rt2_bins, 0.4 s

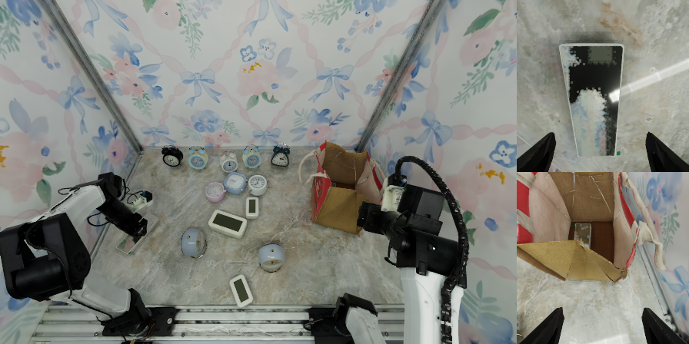R 230 -374 272, 67 -18 -72, -25 -97 1, 72. L 277 404 65, 0 0 -100, -45 -89 0, 82. Camera -46 -48 796, 63 0 -78, 0 -100 0

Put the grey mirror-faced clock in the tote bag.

0 128 128 128 128 128 128 56 128 128 128 128 128 128 30
